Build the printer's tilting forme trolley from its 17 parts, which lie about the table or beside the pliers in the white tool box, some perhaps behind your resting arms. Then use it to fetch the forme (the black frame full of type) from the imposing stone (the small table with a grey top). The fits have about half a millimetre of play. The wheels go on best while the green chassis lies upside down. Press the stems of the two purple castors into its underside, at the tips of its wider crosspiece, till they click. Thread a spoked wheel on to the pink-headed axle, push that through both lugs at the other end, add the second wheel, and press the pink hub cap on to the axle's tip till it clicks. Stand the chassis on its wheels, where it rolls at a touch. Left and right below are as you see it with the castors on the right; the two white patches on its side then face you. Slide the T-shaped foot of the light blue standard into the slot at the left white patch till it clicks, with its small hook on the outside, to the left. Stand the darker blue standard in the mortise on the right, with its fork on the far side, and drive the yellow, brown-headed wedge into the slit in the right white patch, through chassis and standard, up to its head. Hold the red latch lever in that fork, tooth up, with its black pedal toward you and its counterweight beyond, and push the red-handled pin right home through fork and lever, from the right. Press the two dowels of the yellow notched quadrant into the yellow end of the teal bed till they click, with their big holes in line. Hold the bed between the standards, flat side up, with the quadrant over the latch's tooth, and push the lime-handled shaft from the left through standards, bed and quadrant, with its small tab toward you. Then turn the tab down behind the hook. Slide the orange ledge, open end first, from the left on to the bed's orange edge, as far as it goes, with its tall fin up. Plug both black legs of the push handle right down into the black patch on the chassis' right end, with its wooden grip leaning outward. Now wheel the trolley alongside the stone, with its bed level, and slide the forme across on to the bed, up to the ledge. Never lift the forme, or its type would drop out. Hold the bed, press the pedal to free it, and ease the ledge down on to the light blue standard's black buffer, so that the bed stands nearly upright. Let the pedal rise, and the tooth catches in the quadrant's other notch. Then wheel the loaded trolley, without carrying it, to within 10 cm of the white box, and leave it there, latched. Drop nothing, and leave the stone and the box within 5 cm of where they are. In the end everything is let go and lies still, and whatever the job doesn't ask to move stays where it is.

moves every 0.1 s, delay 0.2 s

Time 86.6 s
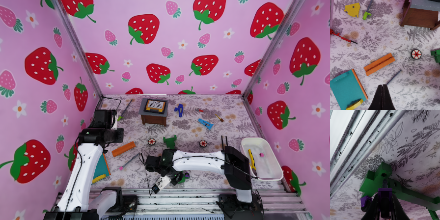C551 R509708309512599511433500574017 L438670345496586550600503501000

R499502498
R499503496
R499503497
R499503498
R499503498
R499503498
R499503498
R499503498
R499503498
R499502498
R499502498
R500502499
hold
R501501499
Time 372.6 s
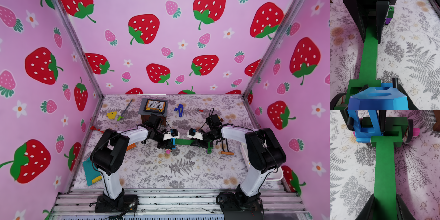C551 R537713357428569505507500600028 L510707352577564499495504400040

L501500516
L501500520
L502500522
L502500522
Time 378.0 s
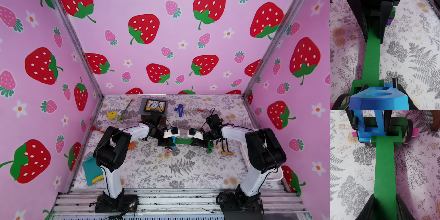C551 R537713358428569506507499600028 L511707356577564497493503400044

R503500506500505500490 L498502512
R503500506500505500490 L498501513
R503500506499505500490 L498501514503499501500
R502500506500504500490 L499502514503499501500
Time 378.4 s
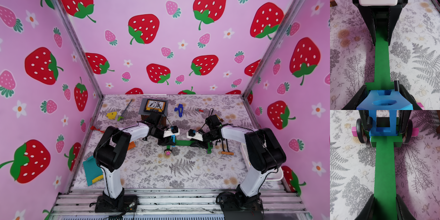C551 R536713356428569504504499600028 L511706357577564499494506400045

R502500506500503500490 L499502514503499500500
R502500505 L498502513503499500500
R502500504 L498502511503499500500
R501500503 L499503508
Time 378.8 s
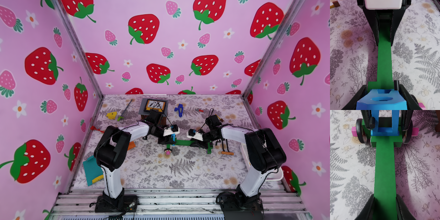C551 R536713357428569504506500600028 L511706359577564500495506400045

R500500502 L500504506502500501500
L500505504501500501500
L500505503
R500500502 L500505503
L500505503
L500505503
L500505503
L500505503
L500505503
L500504503
L500502502
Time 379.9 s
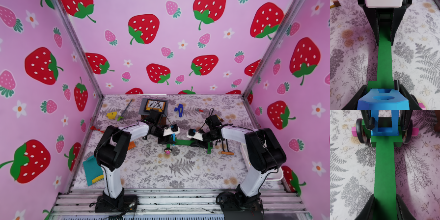C551 R536713357428569505507500600028 L511707359577564500495506400045

L500500502
L500499502
L500499502
hold
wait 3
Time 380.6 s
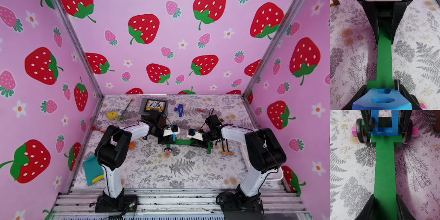C551 R536713357428569505507500600028 L511707360577564500495506400045

hold
R499500499500500500515 L500500500500500500460
R499500499500500500515 L500500499500500500460
R499500499499500500513 L500500499500500500462
L500500499499500500462
L500500499499500500462
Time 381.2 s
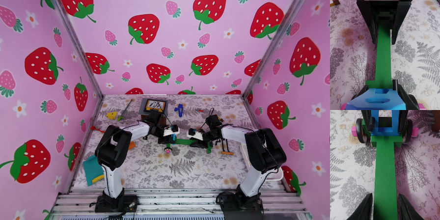C551 R537713358428569506508499600041 L511707360577564500495507400040

hold
hold
hold
hold
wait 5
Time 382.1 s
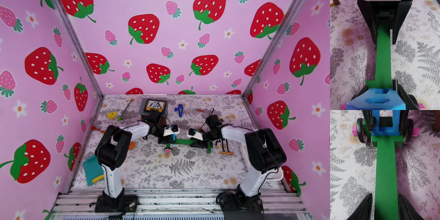C551 R537713358428570506508500600041 L511707360576564500495507400040

hold
R505490499
R511480498
R513475502500501500500
R512472505500503499500
R506477508500505499500
R502485509498508498500
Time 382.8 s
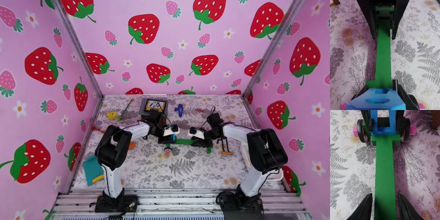C551 R539710358429570505510502600041 L511707360576564500495506400040

R501493512497511497500
R501495515496513496500
R499496518497513496500
R498498519497513496500
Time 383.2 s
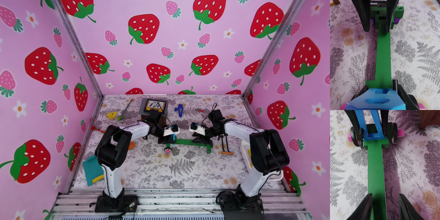C551 R540706362431572509517504598041 L511707360576565500495506400040

R498501519496514496500
R498502520496514496500
R498501523497516496500
R497500526498518497500
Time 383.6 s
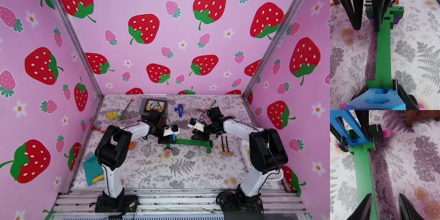C551 R539705366435575514529508595041 L511707360576565500495506400040

R496500531497521497500
R496500535497524498500
R495498539498527498500
R495498539498528499500
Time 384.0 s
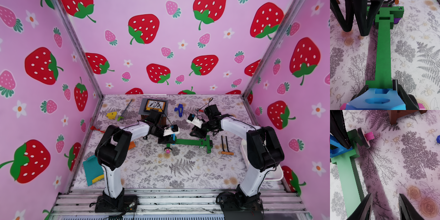C551 R538705373440578520544511589041 L511707360576565500495506400040

R495496540499529500500
R495495540500529501500
R496494540501530502500
R495493539502530503500
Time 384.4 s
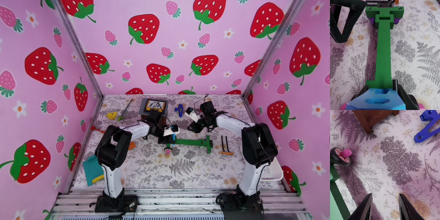C551 R536705383448580530565514575041 L511707360576565500495506400040

R495492539502530505500
R495492539503530505500
R494493539504530507500
R494493539505530507500
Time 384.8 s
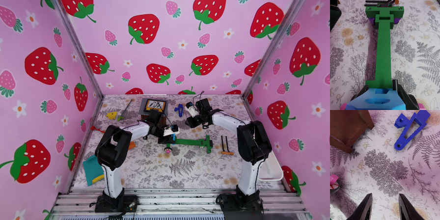C551 R534705393458580543584517552041 L511707360576565500495506400040

R494494537506529508500
R494493537506529509500
R494495535507527510500
R495496533508525509500
